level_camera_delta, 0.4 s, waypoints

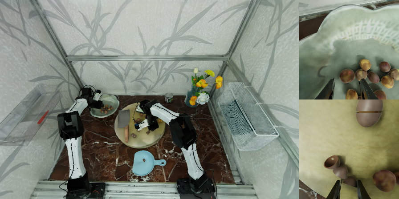R 0 821 458, 1 100 -1, -26 2 96, 28. L -434 839 693, 14 84 53, 97 -1 -24, 41. Camera 888, -2 75 67, 100 2 0

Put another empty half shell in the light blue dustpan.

R499509502500501500499 L500500500500500500499
